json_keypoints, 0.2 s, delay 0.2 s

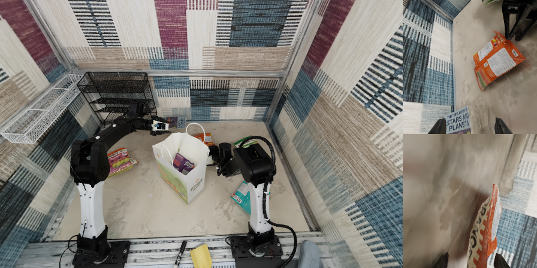R 474 -133 28, 76 50 -42, 30 30 90, 41. L 522 75 182, 27 -86 -44, -72 13 -69, 45. Camera -109 -69 807, 68 -3 -73, -4 -100 1
{"right": {"points": [383.0, -193.0, 78.2, 464.9, -142.4, 0.4, 483.2, -123.7, 55.9]}, "left": {"points": [489.8, 178.4, 234.5, 499.0, 79.5, 159.8, 545.3, 71.4, 204.1]}}

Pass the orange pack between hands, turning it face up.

{"right": {"points": [409.9, -174.4, 79.8, 492.3, -122.8, 3.0, 509.8, -104.1, 59.2]}, "left": {"points": [490.5, 178.3, 236.3, 499.6, 79.6, 161.3, 546.2, 71.4, 206.0]}}
